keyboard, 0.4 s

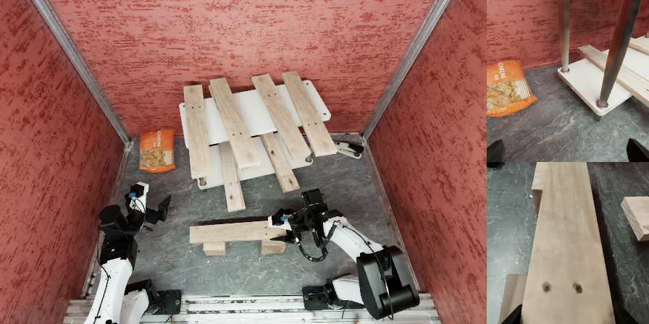R 90 902 315, -82 57 3, -4 -11 99, 66. L -311 800 402, 34 26 90, 94 0 -35, 93. Camera 1005, -1 83 56, 100 2 0

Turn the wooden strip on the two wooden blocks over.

R> x19 L> d1 f5 w3
